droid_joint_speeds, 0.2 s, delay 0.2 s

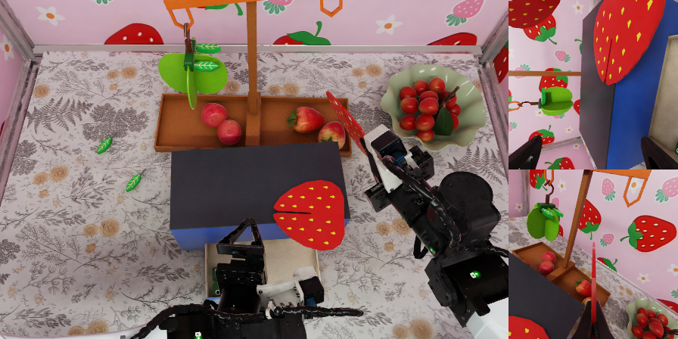R joints 18 54 37 5 -8 -21, 324 -174 284, 88 43 -19, 47 -82 32, 3. L joints -83 84 57 -29 -61 28, 186 5 199, 90 -16 -41, -43 -9 -90, 95. Camera 5 -6 867, 43 1 -90, 0 -100 -1

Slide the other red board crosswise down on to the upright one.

[-0.34, 0.21, -0.03, 0.46, -0.52, 0.46, 1.00, -0.15, 0.63, 0.53, -0.26, -0.22, -0.23, 0.00]
